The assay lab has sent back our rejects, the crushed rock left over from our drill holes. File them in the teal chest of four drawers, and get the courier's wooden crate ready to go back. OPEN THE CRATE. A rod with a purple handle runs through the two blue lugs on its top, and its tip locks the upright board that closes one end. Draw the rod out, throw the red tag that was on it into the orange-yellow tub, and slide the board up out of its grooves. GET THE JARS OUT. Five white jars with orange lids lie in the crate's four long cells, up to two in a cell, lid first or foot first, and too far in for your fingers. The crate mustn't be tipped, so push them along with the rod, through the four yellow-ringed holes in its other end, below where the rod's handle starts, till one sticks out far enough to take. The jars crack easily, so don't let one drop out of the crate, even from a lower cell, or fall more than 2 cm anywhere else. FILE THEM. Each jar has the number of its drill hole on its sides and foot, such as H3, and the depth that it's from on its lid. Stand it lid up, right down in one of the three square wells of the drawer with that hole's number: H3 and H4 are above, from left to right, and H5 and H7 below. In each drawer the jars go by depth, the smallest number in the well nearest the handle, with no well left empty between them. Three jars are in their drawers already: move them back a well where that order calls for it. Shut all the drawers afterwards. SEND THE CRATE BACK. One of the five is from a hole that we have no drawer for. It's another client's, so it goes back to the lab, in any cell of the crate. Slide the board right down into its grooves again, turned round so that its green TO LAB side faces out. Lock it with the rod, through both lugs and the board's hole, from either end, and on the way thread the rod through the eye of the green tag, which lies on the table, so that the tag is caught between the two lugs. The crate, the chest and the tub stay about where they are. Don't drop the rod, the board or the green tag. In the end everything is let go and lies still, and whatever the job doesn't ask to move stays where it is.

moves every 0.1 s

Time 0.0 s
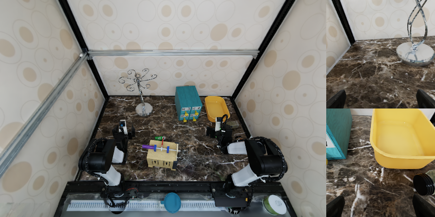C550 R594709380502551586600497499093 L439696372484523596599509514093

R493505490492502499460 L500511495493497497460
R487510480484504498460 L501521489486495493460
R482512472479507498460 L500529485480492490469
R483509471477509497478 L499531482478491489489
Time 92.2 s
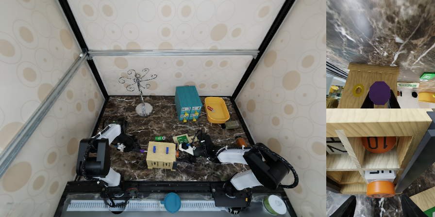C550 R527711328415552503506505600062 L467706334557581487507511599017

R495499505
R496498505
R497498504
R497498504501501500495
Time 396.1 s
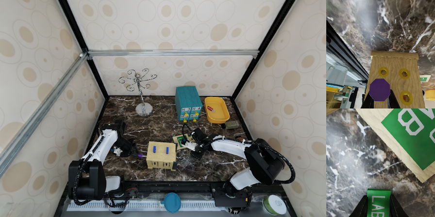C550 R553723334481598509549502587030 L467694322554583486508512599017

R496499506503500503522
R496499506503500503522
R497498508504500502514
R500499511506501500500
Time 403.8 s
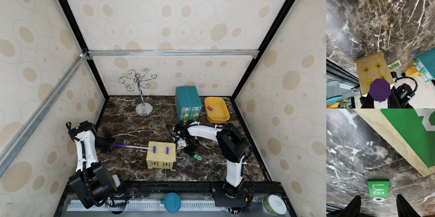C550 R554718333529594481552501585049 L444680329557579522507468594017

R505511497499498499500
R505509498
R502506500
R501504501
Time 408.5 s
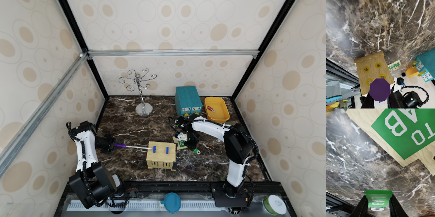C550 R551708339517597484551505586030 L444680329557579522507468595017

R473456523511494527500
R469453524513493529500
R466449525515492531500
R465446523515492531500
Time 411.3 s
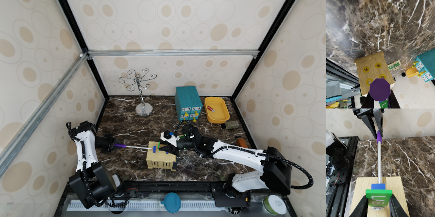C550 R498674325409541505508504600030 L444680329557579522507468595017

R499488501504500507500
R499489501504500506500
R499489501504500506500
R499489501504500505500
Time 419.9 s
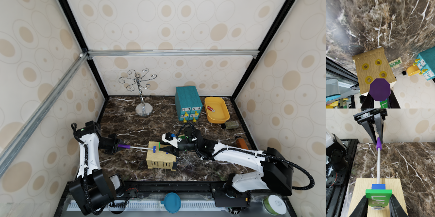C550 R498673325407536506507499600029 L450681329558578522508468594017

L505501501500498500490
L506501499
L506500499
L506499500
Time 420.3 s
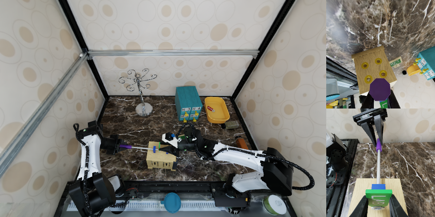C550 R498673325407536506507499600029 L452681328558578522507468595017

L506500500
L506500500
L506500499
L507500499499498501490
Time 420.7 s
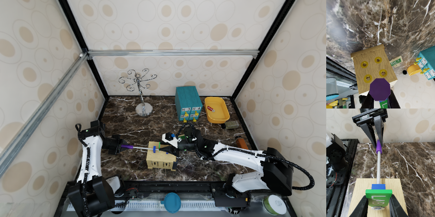C550 R498673325407536507507499600029 L454681328558578522508468595017

L506500500
L506501500
L506501499499497501490
L504501499499497501490
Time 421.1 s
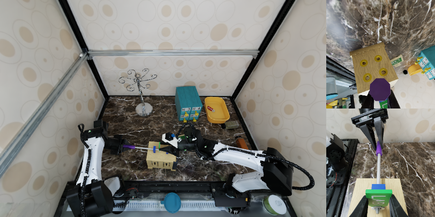C550 R498673325407536506507499600029 L457681328558578521508469595017

L504501500500497502490
L505502500499497502490
L504502500500498502490
L503502500500497502490
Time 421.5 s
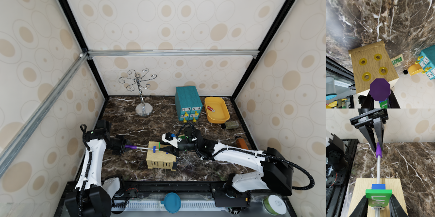C550 R498673325407536506507499600029 L459681328558579522508468595017

L503503500499497503490
L502503500499497503490
L503503501499497503490
L503504500499497503490
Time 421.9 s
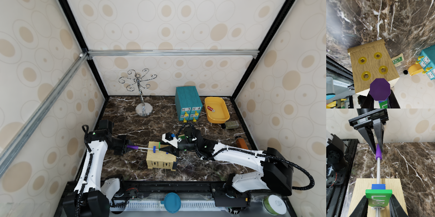C550 R498673325407536506507499600029 L462681327557579521508469595017

L504503501500497503490
L504503501500497503490
L502503501500496503490
L502504501499496503490
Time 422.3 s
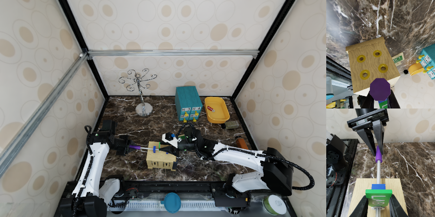C550 R498673325407536506507499600029 L465681327557579522507468595017

L503504501500497503490
L502504502500497503490
L501504501500498503490
L501503500499498502490
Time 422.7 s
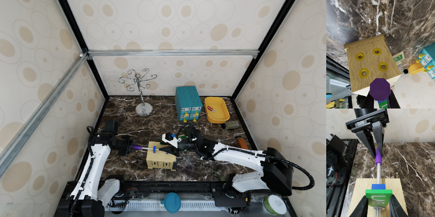C550 R498673325407536506507499600029 L467681327557579522507468595017

L502502499499499501490
L504502498
L505501497500500500490
L503501498
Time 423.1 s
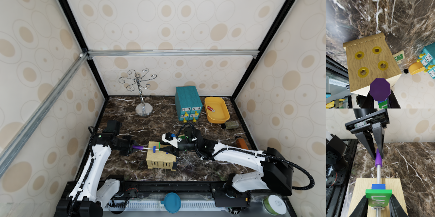C550 R498673325407536506507499600029 L469681327558579522507468595017

L500502498
L499502498
L499502498
L499502498
L499502498
L499502498
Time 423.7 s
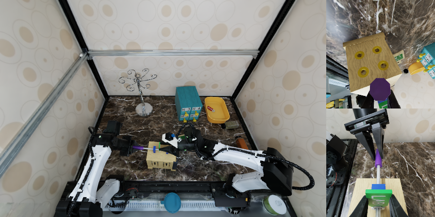C550 R498673325407536506507499600029 L469681327558579522507468595017

L499501499
L499501499
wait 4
R500498501492498501500
R500495502484497502500
R499494503476496503500
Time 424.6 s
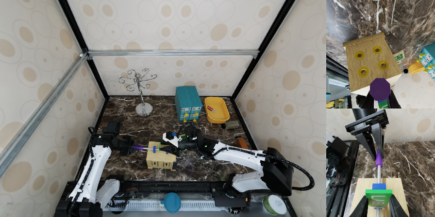C550 R499673325406535504506506600029 L469681327558579522507468595017

R497493505471496503500
R495492506469496504500
R495491507469497504500
R495490507470497505500
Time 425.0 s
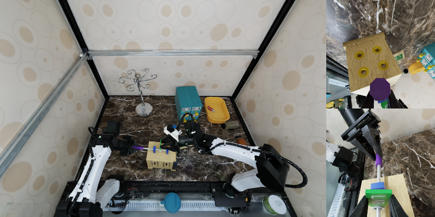C550 R499673328406533494506533594029 L469681327558579522507468595017

R495489507472497506500
R495489507473497506500
R494489507474496506500
R494493509475498505500
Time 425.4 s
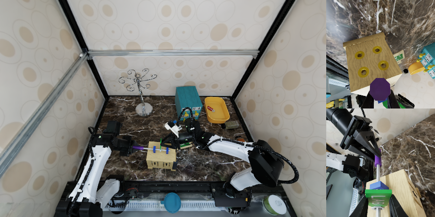C550 R500675330405529487507558581029 L469681327558579522507468595017

R494498512477499504500
R495496509484499503517
R495494507491499503517
R495492505496499503511
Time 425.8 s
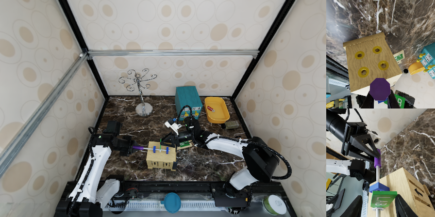C550 R499675332405525483506570571045 L469681327558579522507468595017

R495493504498499502500
R496495504
R496496504
R509495501496499498500
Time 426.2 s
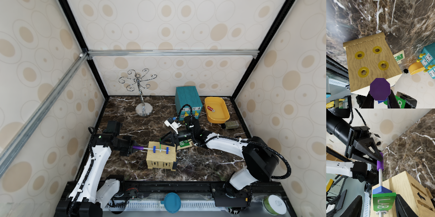C550 R499673332404524482504571571046 L469681327558579522507468595017

R522495498493499494500
R528496507489505491534
R529494515487511490534
R526497520486515489518
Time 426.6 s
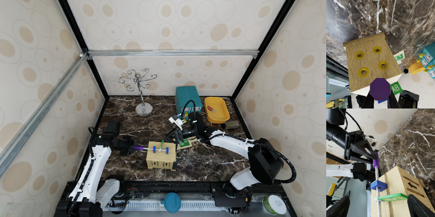C550 R506671337405528486513576563079 L469681327558579522507468595017

R525504522483519488500
R525510521482520486500
R526512519481521486500
R526512517481521487500
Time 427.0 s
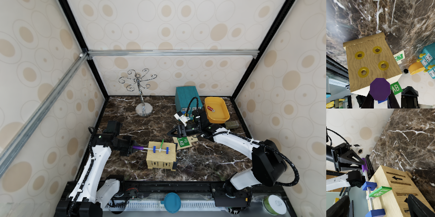C550 R512674344407537498532583545079 L469681327558579522507468595017

R527513514480521487500
R527514512480521487500
R527515510480521487500
R528515509481521488500
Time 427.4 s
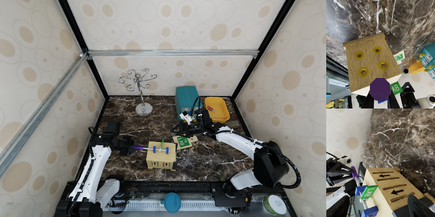C550 R519678349412548507548585521079 L469681327558579522507468595017

R528516507481520488500
R528517507480520487500
R528518506480520487500
R528519506480520487500
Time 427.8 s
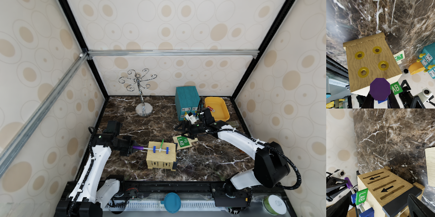C550 R526682352419558513558582496079 L469681327558579522507468595017

R529523505479520486500
R529524504478520486500
R529525504478520486500
R530526502478520486500
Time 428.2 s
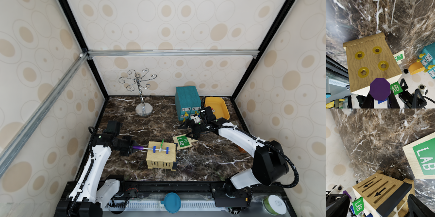C550 R533686355428568516562573471079 L469681327558579522507468595017

R530525501478520486500
R530524500478520486500
R530524500478519486500
R530524499478519486500
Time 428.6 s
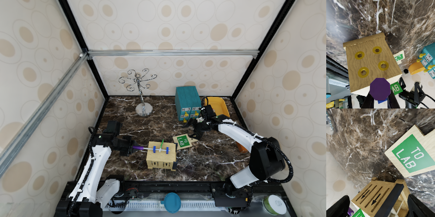C550 R539691358438577515560560447079 L469681327558579522507468595017

R531525498477519485500
R531525496477520485500
R531524495477520485500
R532524494477520485500
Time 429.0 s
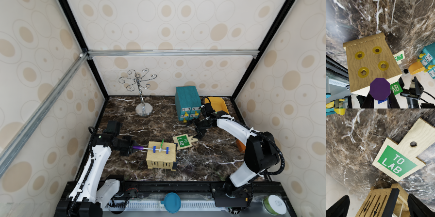C550 R546696361448585511554543427079 L469681327557579522507468595017

R532523494477519486500
R532524494477519486500
R532524493477519486500
R530524491478518486500
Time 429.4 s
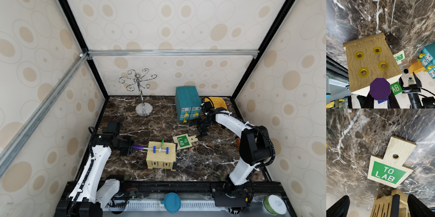C550 R552701364456590505541525412079 L469681327557579522507468595017

R528522489479516486500
R525519488481514488500
R520517488484510489500
R516516487487507491500
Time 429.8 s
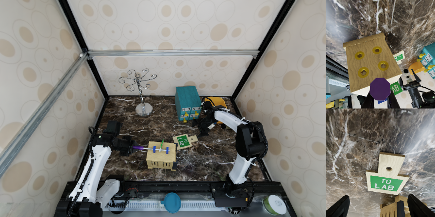C550 R557706366462593500530512405079 L469681327557579522507468595017

R512515487488505492500
R511514488489504493500
R511514489490503493500
R512514489490503493500
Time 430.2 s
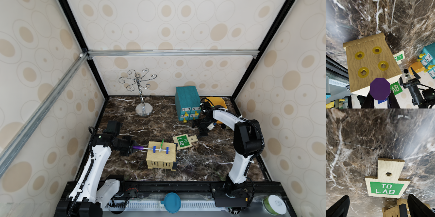C550 R557709366464593497527507404079 L469681327557579522507468595017

R512512488491502493500
R511509488492502494500
R510506487492501494500
R510505487493501494500
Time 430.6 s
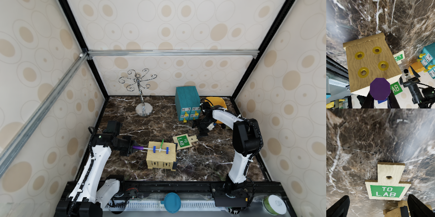C550 R557710367465593496526506404079 L469681327557579522507468595017

R509506486493500494500
R510506485493500494500
R509506485493500495500
R506505488494500497500
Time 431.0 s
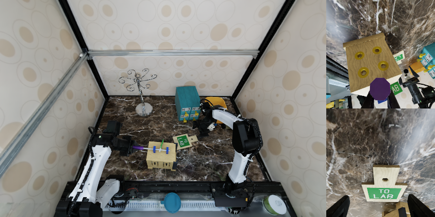C550 R559710365468594493526502403079 L469681327557579522507468595017

R504503491496500498500
R502502495
R501501497
R500501498
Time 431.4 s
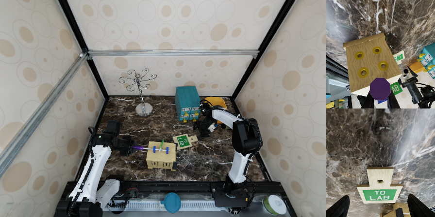C550 R560711364469595491526499403079 L469681327557579522507468595017

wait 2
R496511502502500501495
R492519504504499502495
R491518506505499502492
R491517505504499501492
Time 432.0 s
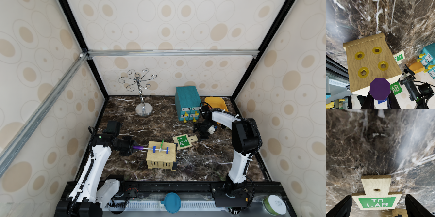C550 R560715362470595490525498403073 L469681327557579522507468595017

R491514503502499501492
R491513499501499501493
R491513497500498500500
R492509498
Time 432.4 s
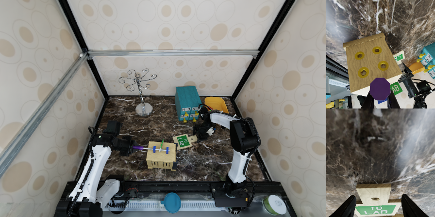C550 R559720361470595489526497403063 L469681327557579522507468595017

R493505501
R494502502
R495504504
R494506506503500501500
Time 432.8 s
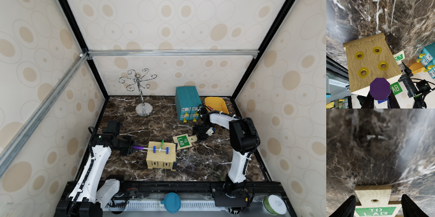C550 R559721361470595490526498403063 L469681327557579522507468595017

R494507506503499501500
R497506505502500501500
R500505505501501501500
R501504504
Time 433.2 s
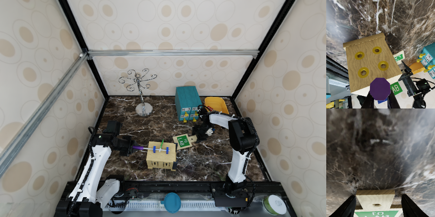C550 R559722362470595490526498403063 L469681327557579522507468595017

R500503503
R499503503
R499503503
R499503503
R499503503
R499503503
R499503503
R499503502
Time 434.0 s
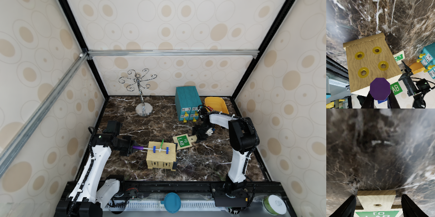C550 R559722362469595490525499403062 L469681327557579522507468595017

R499502501
R500502501499500499460
R500502500499500499460
R501502497498500499460
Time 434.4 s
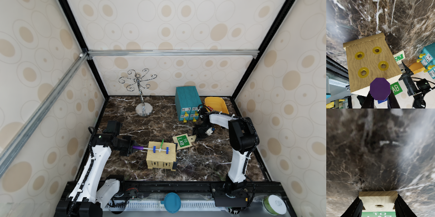C550 R558722363468594492525500403043 L469681327557579522507468595017

R501502497498500499460
R501502497498500499460
R501502497
R501502497
R501502497
R501502497
R501502497
R501502497
R501502497
R501502497
R506493495499500490490
R511483492500501482490
R513471489501502474490
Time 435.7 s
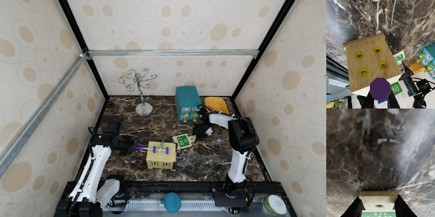C550 R558721363472596492525499403044 L469681327557579522507468595017

R516459487503501467490
R514448486505500464490
R513441484505500463490
R509431489508497467490
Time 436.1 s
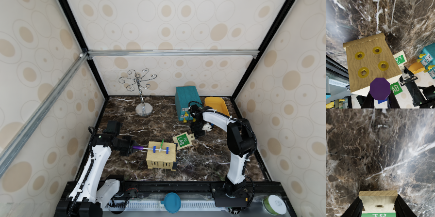C550 R557711362501600497526497404044 L469681327557579522507468595017

R504422494512493472490
R504429503515488483490
R506440506516484491490
R512446503515480496490
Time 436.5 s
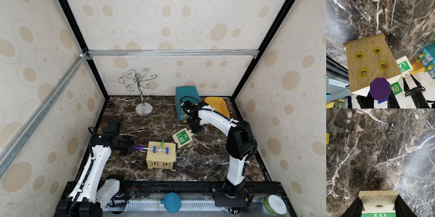C550 R555696364515598511538505408044 L469681327557579522507468595017

R512444504516476498490
R510442503517473500490
R508443503517472501490
R505446501517472502490
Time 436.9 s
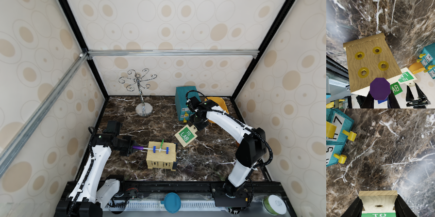C550 R557684365509596526558516420044 L469681327557579522507468595017

R501448499517472502490
R496450496517471504490
R491451495517471505490
R488453493517471506490
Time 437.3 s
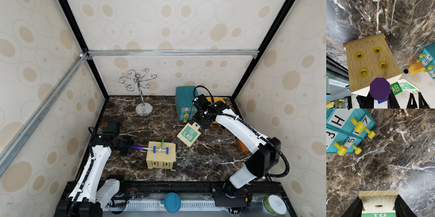C550 R557674364498592538576526440044 L469681327557579522507468595017

R486454492518471506490
R484455490519471506490
R482455489520471506490
R481456488521471506490
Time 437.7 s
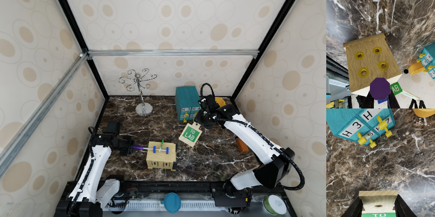C550 R554667361484587547587535464044 L469681327557579522507468595017

R480456487522471506490
R478457485522471506490
R477457484522471506490
R477458483522472507490
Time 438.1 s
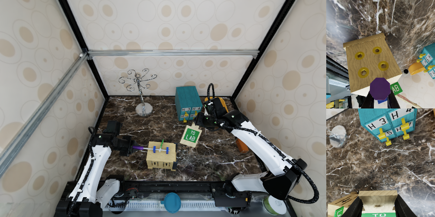C550 R550661357469580552591540492044 L469681327557579522507468595017

R476459482522472507490
R476460481523472507490
R475459480523471508490
R475459479523471508490
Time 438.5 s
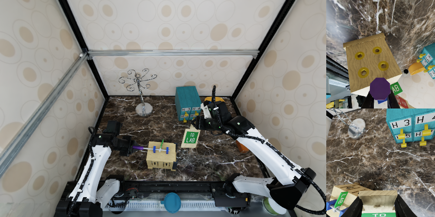C550 R546657352455572553589542519044 L469681327557579522507468595017

R475459478523471509490
R475459476524471509490
R475460474524471509490
R475459473524471509490
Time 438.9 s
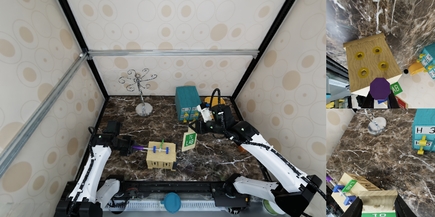C550 R541654347440564548580541545044 L469681327557579522507468595017

R475459472524471509490
R476460471524471510490
R477461470524471510490
R478460469524471510490
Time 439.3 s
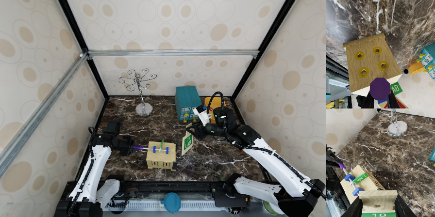C550 R535651341427556540565536567044 L469681327557579522507468595017

R478460469524471511490
R479460468525471511490
R480462467525471511490
R481463466525471511490
